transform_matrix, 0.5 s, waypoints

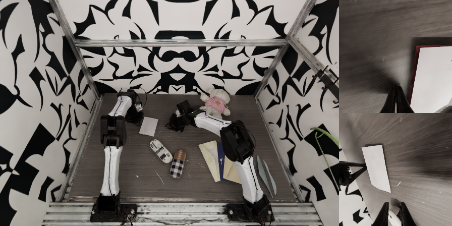R 440 64 64, 20 64 -74, -25 -70 -67, 14. L 491 253 13, -3 -17 -98, -17 -97 18, 0. Camera -123 66 904, 62 -1 -78, 0 -100 1
right matrix: 0.947 -0.247 0.203 0.440 -0.320 -0.698 0.640 0.064 -0.017 -0.672 -0.741 0.064; gripper: 0.014
left matrix: 0.985 -0.167 -0.031 0.491 -0.170 -0.970 -0.172 0.253 -0.001 0.175 -0.985 0.013; gripper: 0.000

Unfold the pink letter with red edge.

right matrix: 0.949 -0.212 0.233 0.464 -0.315 -0.624 0.715 0.114 -0.006 -0.752 -0.659 0.041
left matrix: 0.985 -0.169 -0.036 0.489 -0.173 -0.970 -0.173 0.252 -0.006 0.176 -0.984 0.009
